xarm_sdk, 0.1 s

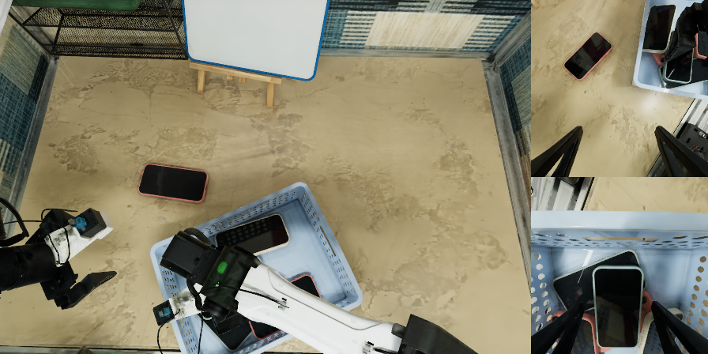R 156 90 55, -11 22 -97, 89 45 0, 92. L 216 297 140, 27 -41 -87, -82 -58 1, 93. Camera 150 -4 756, 32 1 -95, 3 -100 -1
right.set_servo_cartesian([155.7, 90.5, 55.1, 180.0, -14.0, 116.6])
right.set_gripper_position(835)
left.set_servo_cartesian([216.2, 297.1, 140.4, 179.2, -29.5, -54.4])
left.set_gripper_position(842)

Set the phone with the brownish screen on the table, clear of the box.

right.set_servo_cartesian([153.4, 88.3, 30.0, 179.5, -13.2, 116.9])
right.set_gripper_position(839)
left.set_servo_cartesian([216.2, 296.9, 140.5, 179.2, -29.5, -54.4])
left.set_gripper_position(847)
